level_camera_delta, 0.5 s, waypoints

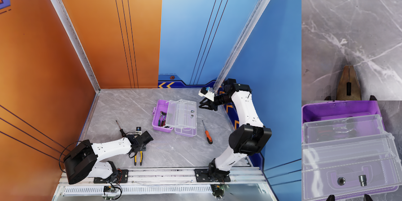R 322 620 495, -63 73 27, 38 -1 92, 30. L -82 847 323, 0 92 39, 100 0 0, 38. Camera 873, 0 76 65, 100 1 0

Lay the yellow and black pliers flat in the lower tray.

R500501500500500500501 L499508495498502499501
